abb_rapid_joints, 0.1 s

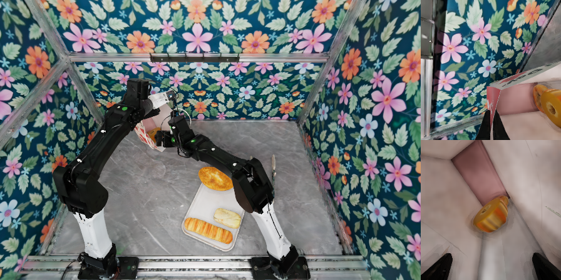R joints 41 130 112 -14 0 30, 473 134 186, 61 59 -53, 40 -81 -43, 92. L joints -16 111 114 -33 -13 62, 553 183 322, 87 -1 -50, -47 -32 -82, 3. Camera -117 -53 890, 63 0 -78, 0 -100 0
T_ROB_R: MoveAbsJ [41.4,129.6,112.4,-14.0,-0.3,30.5], vmax, fine, tool0;
T_ROB_R: g_MoveTo 92.3;
T_ROB_L: MoveAbsJ [-16.2,111.0,114.4,-33.2,-13.1,62.0], vmax, fine, tool0;
T_ROB_L: g_MoveTo 3.2;

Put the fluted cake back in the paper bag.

T_ROB_R: MoveAbsJ [41.4,113.8,99.6,-15.5,-0.4,30.4], vmax, fine, tool0;
T_ROB_R: g_MoveTo 93.0;
T_ROB_L: MoveAbsJ [-16.1,110.7,114.0,-32.6,-13.0,62.3], vmax, fine, tool0;
T_ROB_L: g_MoveTo 0.0;
